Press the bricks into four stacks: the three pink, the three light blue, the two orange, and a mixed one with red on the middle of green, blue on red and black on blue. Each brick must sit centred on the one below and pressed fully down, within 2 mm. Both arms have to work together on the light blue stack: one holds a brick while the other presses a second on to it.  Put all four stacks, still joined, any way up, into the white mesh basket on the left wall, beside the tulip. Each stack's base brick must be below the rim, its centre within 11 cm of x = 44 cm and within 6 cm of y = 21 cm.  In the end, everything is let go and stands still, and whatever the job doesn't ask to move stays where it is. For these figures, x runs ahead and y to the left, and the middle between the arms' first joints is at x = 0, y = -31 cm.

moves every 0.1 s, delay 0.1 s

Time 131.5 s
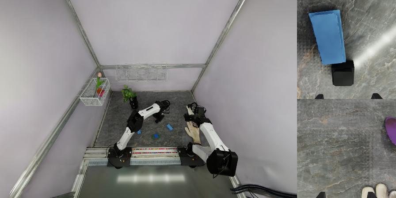C551 R592693351493577563600502508047 L524715348503600497571496429052

L498501500
hold
hold
hold
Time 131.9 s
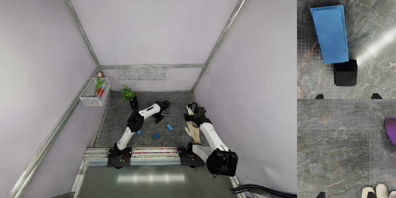C551 R592693351493577563600502508047 L523715348501600497571497430052

hold
L500508501
L500515502500501500500
L500517502
L499520502
L499520502
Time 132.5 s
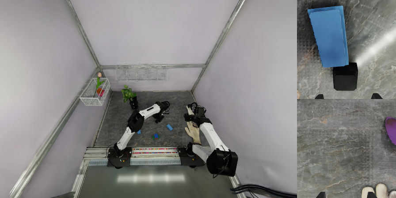C551 R592693351493577563600502508047 L523717348501600497571497430052

L499519502
L499517503
L499513503500502499500
L499513503
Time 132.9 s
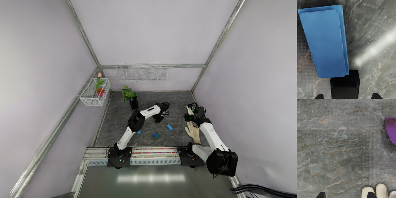C551 R592693351493577563600502508047 L523721348501600497571497430052

L499513502
L499515501
L498514501
L498511501
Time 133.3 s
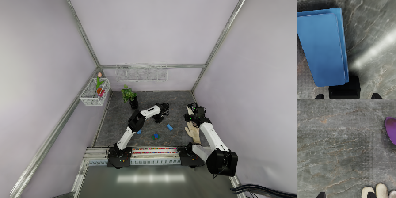C551 R592693351493577563600502508047 L524723348501600498571497430052

L498508501
L499507500
L498507500
L498506500
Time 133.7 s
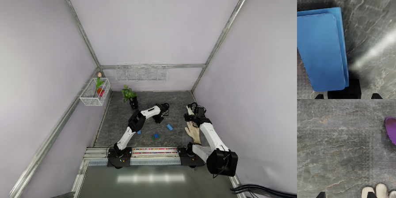C551 R592693351493577563600502508047 L524725348502600498571497429052

L498505500
L499503501
L499502501
hold
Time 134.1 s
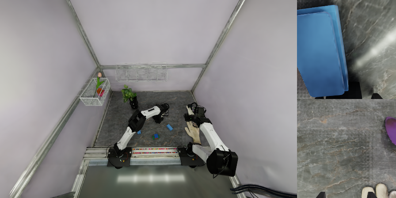C551 R592693351493577563600502508047 L523726348501600497569497428052

hold
hold
hold
L500500499500500500465
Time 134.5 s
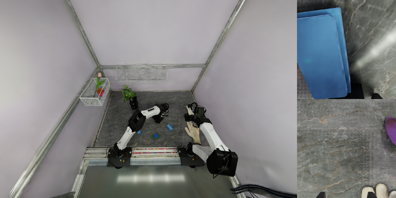C551 R592693351493577563600502508047 L523726348501600498569497428052

L500500499500500500465
L500500499500500500482
L500499500500500500488
L500499499500500500488
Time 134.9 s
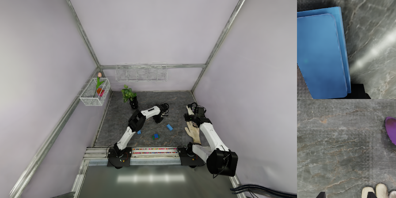C551 R592693351493577563600502508047 L523726348501600497569497428030

L500499500500499500488
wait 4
L500488498500498500490
L500476497500495500490
L499468491500487500490
L500461486501480499490
L500459481502474498490
L502457475503472497490
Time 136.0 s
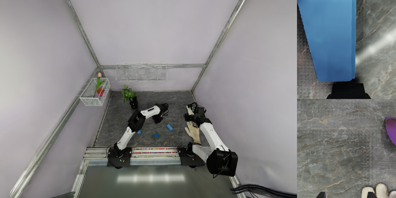C551 R592693351493577563600502508047 L522723346499600495578498437030

L501462469503470498490
L499469467502469499490
L498474467501468499490
L497475468501468499490
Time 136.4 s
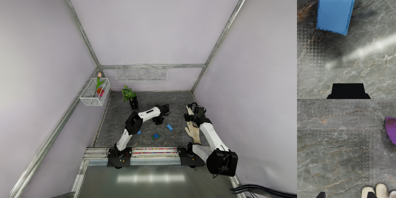C551 R592693351493577563600502508047 L522715337500600497591499459030

L497474469502468498490
L498474468502468498490
L498474468502467498490
L498475468502467498490
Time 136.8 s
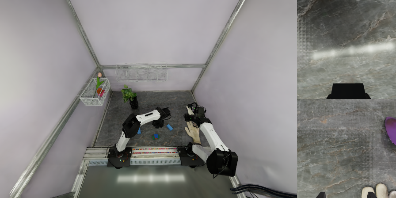C551 R592693351493577563600502508047 L522711326500600498600500490030

L497476467502471498490
L496477468501475498490
L496479474501481498490
L496486479501487499490
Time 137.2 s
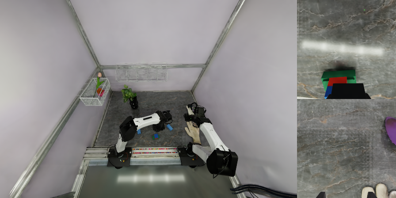C551 R592693351493577563600502508047 L521707317500600499599500513030

L495493482501492499490
L496496484501495499490
L498496487501497498490
L502494492502498496490
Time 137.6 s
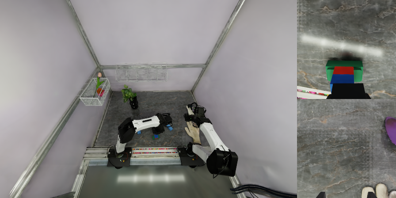C551 R592693351493577563600502508047 L519708312498600498598503519030

L503493493502498496490
L503493493502499496490
L503493493502499496490
L502493494502499496490
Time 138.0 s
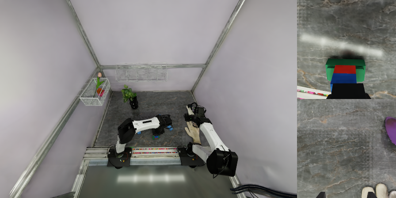C551 R592693351493577563600502508047 L519710311498600498598502520030

L502492495502499496490
L503491495502500497490
L503491495502500497490
L502491496501500497490
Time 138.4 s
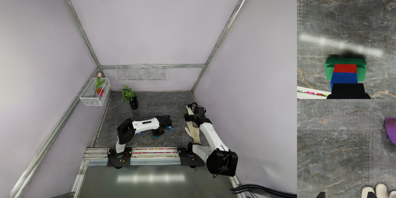C551 R592693351493577563600502508047 L519710309499600499598501520030

L501491498
L501491498
L501491498
L501491498
L501493499
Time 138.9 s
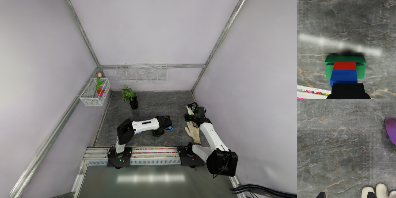C551 R592693351493577563600502508047 L520709309501600500598499520030

L501497499
L500500499
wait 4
L498501499
L497502498
L497503497
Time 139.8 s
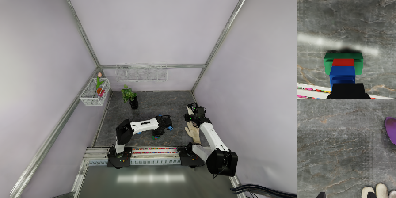C551 R592693351493577563600502508047 L520708309501600500598499520030

L497503497501501500490
L499501498
L500501499
L501500501
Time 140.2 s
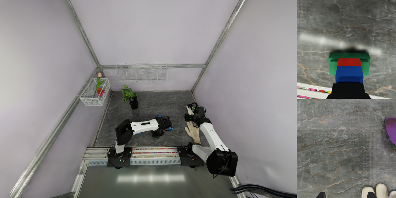C551 R592693351493577563600502508047 L518710307500600499598500520030

L501501502
L501501502
L501502502
L501501502
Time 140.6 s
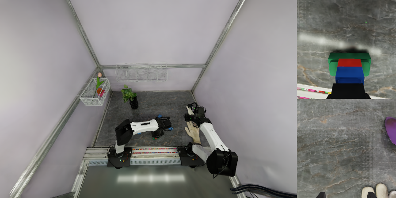C551 R592693351493577563600502508047 L518710307500600499598500520030

L501501502
L501501502
L501501502
L501501502
L501501502
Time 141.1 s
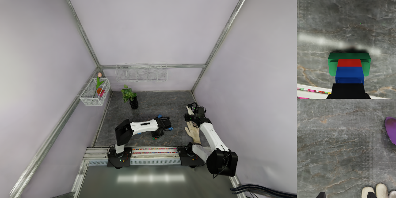C551 R592693351493577563600502508047 L518710307501600499598499520031

L501501502
L501501502
L500501502
hold
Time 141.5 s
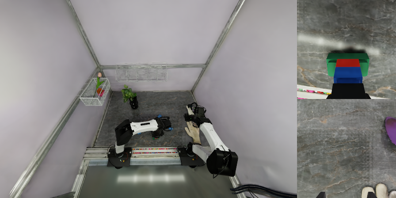C551 R592693351493577563600502508047 L519710307502600500598498520030

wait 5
L498499502
L498496503
L497494505
L496492506
L496491506
L497491506
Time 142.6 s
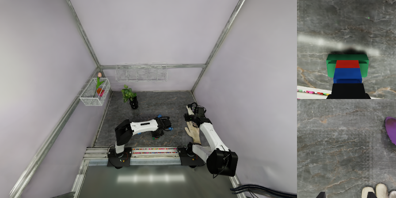C551 R592693351493577563600502508047 L518710308501600500598499520030

L499492503
L501493501
L501494500
L502495499
L502496498
L502497498
L502498499
L502498498
L502499498
L502500498
L502500498
L501501498
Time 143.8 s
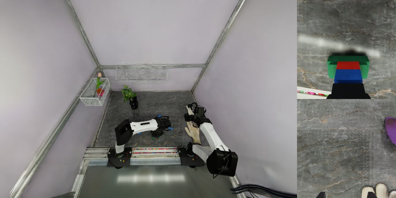C551 R592693351493577563600502508047 L518710309501600501598499520030

L501501498
L501501498
L501501498
L501501498
L501501498
L500501498
L500501498
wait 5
L500499499
L500498499
L500492500
L499486501
L497481507
L496477512
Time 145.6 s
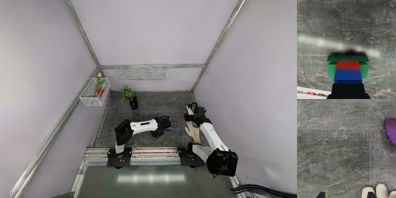C551 R592693351493577563600502508047 L518710308501600501598499520030

L498479510
L499485507
L500492501
L501494500
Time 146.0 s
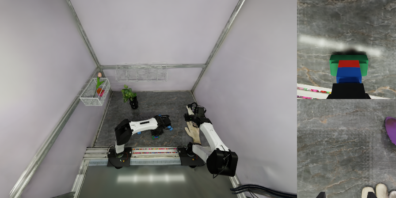C551 R592693351493577563600502508047 L517708310500600500598500519030

L502495500
L502497499
L502499498
L502499498
L502499499
L502497501
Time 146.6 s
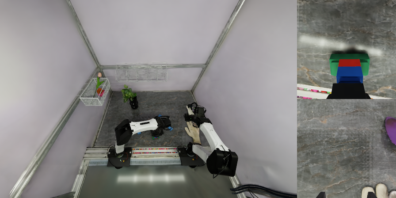C551 R592693351493577563600502508047 L517709308500600500598500518030

L502497501
L502496501
L501496501
L501496501
L501496501
L501496501
